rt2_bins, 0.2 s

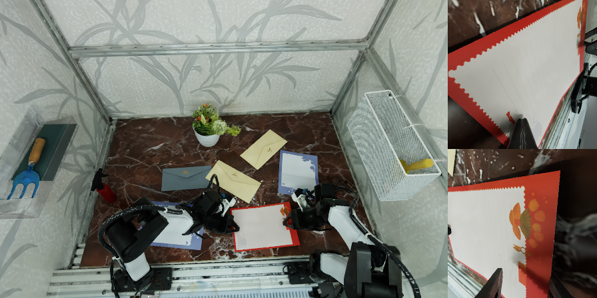R 167 -238 24, 11 50 -86, 3 -87 -50, 45. L 161 -33 7, -10 -76 -64, -28 -59 75, 0. Camera -110 21 968, 55 -2 -83, -4 -100 -1

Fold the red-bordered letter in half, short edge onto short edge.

0 128 129 134 128 128 128 134 128 128 128 128 128 128 255
